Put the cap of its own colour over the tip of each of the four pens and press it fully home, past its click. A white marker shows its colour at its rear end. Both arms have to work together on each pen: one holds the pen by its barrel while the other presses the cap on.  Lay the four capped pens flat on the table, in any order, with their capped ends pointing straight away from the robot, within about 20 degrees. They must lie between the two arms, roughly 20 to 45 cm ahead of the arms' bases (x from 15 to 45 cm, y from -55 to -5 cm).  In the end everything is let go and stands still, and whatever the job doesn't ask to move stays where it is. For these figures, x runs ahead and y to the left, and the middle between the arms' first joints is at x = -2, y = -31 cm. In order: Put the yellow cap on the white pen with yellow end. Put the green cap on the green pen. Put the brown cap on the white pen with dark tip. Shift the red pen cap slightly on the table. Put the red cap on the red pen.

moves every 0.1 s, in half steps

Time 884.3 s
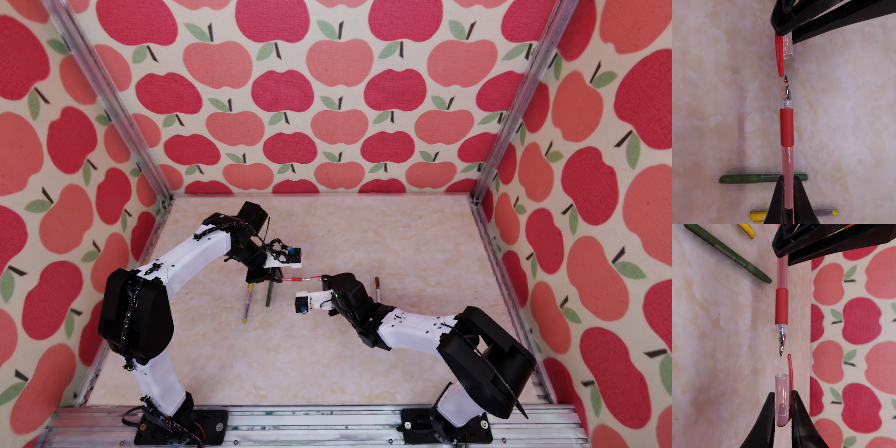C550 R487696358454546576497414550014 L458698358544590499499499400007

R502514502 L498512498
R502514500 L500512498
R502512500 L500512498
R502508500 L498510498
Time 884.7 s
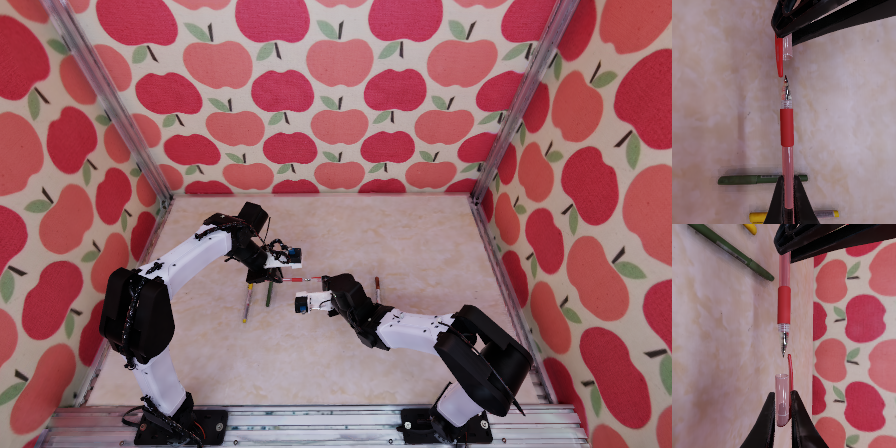C550 R487697358455547576498414552014 L458699358544590498499499400007

R502504500 L498506498
hold
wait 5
R494500501 L500498500
R488500500
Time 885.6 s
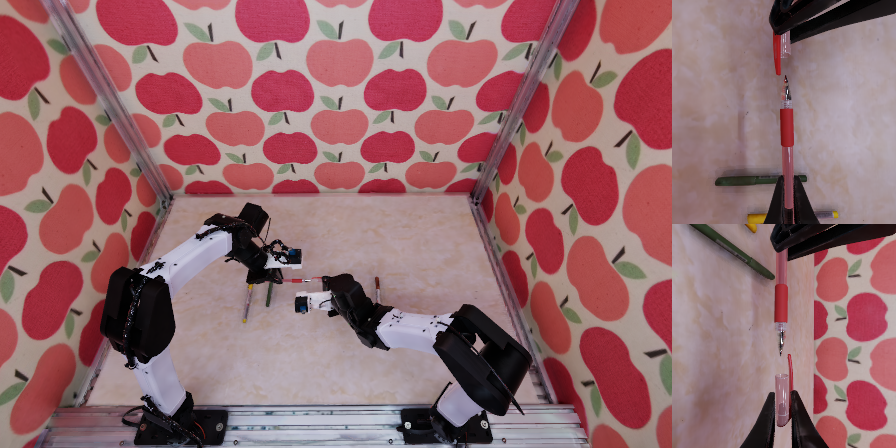C550 R487698358456547576498415552014 L458699358544590498499498400007

R484500501
R481496503
R487492504
R493492505
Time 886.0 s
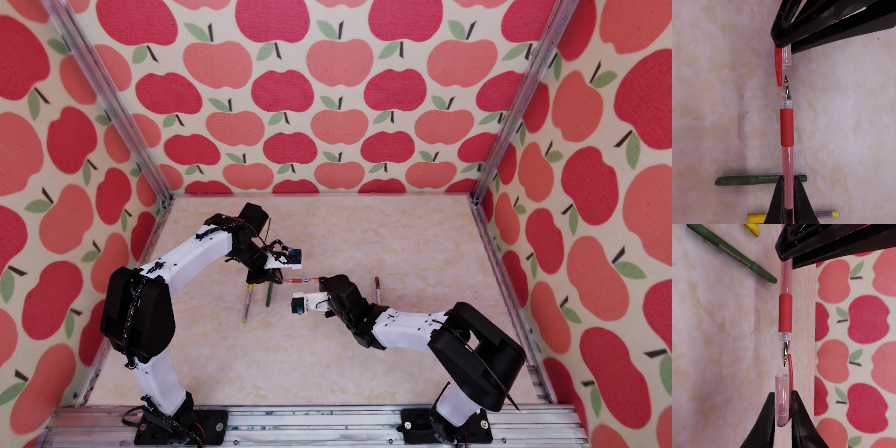C550 R485698358456548576498415552014 L458700358543590498499498400007

R493494503
R496494501
R496496501
R496496501
R496496501
R496496501
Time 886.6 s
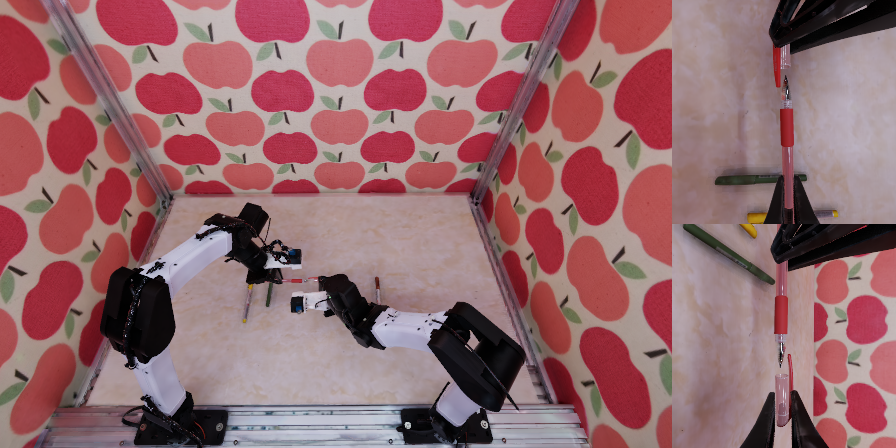C550 R485698359456547576498415552014 L458700358543590498499498400007

L502496502
L502496500
L502498500
L502498500
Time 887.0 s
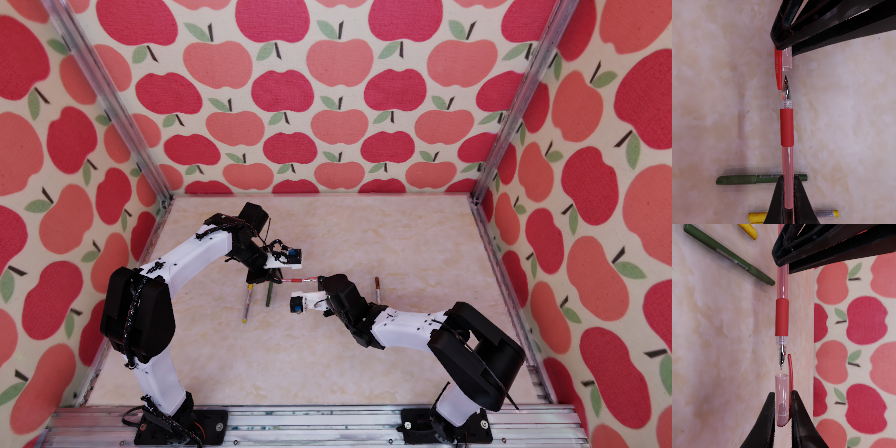C550 R485698359456547576498415552014 L458699358543590498499498400007

hold
R498500500
R496502499
R490502498
